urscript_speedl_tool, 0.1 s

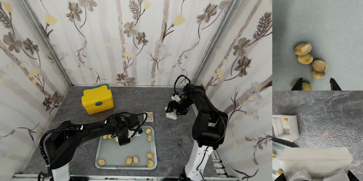R 252 687 432, -43 90 2, 90 43 -1, 72. L -67 759 269, 2 100 1, 28 0 -96, 38. Camera 803, 1 73 68, 100 -1 0

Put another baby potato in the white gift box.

speedl(in_tool([0.000, 0.000, 0.000, 0.00, 0.00, 0.00]), a=5) # right
rq_move(69) # right
speedl(in_tool([-0.004, 0.003, 0.016, 0.02, -0.02, 0.01]), a=5) # left
rq_move(150) # left
